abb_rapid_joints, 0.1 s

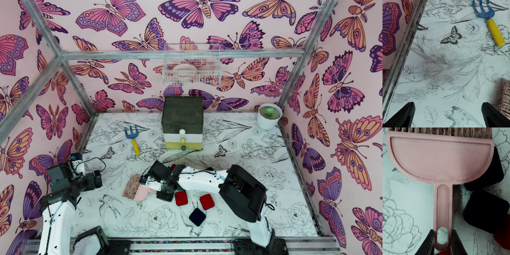R joints 60 113 77 -32 -2 -18, 215 88 52, 14 34 -93, 97 -21 7, 21. L joints 25 49 34 -34 9 12, 247 391 145, 66 13 -74, 19 -98 -1, 83. Camera -119 -44 907, 64 0 -77, -1 -100 -1
T_ROB_R: MoveAbsJ [60.5,112.9,76.9,-32.2,-1.8,-17.8], vmax, fine, tool0;
T_ROB_R: g_MoveTo 20.6;
T_ROB_L: MoveAbsJ [25.3,49.0,34.0,-33.8,8.6,11.6], vmax, fine, tool0;
T_ROB_L: g_MoveTo 82.5;

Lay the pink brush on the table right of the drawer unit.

T_ROB_R: MoveAbsJ [54.7,97.4,61.3,-30.0,2.7,-5.5], vmax, fine, tool0;
T_ROB_R: g_MoveTo 0.0;
T_ROB_L: MoveAbsJ [3.4,55.1,36.5,-36.5,-2.3,-2.4], vmax, fine, tool0;
T_ROB_L: g_MoveTo 83.0;
